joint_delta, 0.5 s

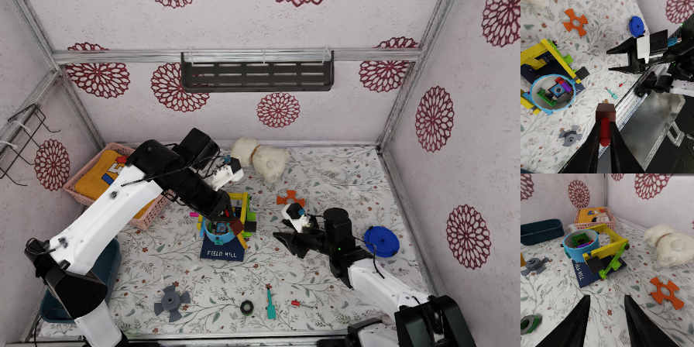R joints 15 69 25 14 -36 -17, 289 -122 153, 53 76 -39, 82 -57 0, 44. L joints -39 102 115 -84 23 -5, 249 20 291, 0 -50 -86, -63 -68 39, 11. Camera -136 -55 900, 65 -1 -76, -2 -100 0

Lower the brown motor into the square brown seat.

R502496498505500502499 L475543576454279308489
